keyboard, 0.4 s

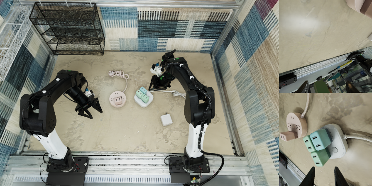R 79 823 478, -52 85 -5, 82 51 24, 29. L -222 820 326, 54 73 -42, 84 -45 31, 60. Camera 938, 1 88 48, 100 -1 0

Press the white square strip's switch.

R> r3 w1
